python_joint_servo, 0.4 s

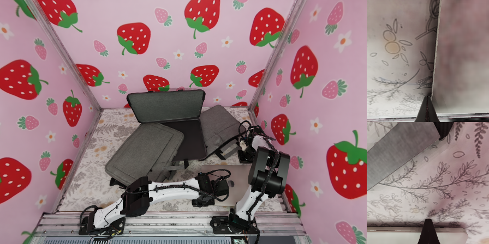R joints -20 105 66 -51 0 -21, 302 -420 21, 2 -1 -100, 0 -100 1, 0. L joints -79 140 120 -69 0 -79, 96 -164 17, 0 -3 -100, 0 -100 3, 0. Camera -92 -88 879, 63 1 -78, 0 -100 -2
right.servo_j([-0.350, 1.827, 1.159, -0.882, 0.005, -0.365])
right.gripper.move(0.000)
left.servo_j([-1.373, 2.442, 2.102, -1.202, 0.006, -1.372])
left.gripper.move(0.000)

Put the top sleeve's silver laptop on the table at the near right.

right.servo_j([-0.350, 1.827, 1.159, -0.875, 0.005, -0.366])
left.servo_j([-1.373, 2.455, 2.119, -1.228, 0.000, -1.375])
